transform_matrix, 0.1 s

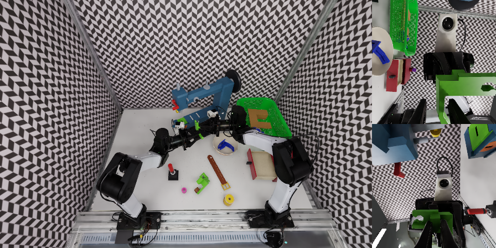R 371 4 253, 2 100 -7, -11 -6 -99, 13. L 335 19 234, 32 -95 2, 10 5 99, 27. Camera -120 72 884, 63 1 -78, -1 -100 -2
right matrix: 0.994 -0.110 0.018 0.371 -0.025 -0.065 0.998 0.004 -0.109 -0.992 -0.067 0.253; gripper: 0.013
left matrix: 0.942 0.095 0.322 0.335 0.318 0.052 -0.947 0.019 -0.107 0.994 0.019 0.234; gripper: 0.027

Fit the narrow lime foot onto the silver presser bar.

right gripper: 0.000
left matrix: 0.940 0.095 0.329 0.335 0.325 0.054 -0.944 0.019 -0.107 0.994 0.020 0.234; gripper: 0.000
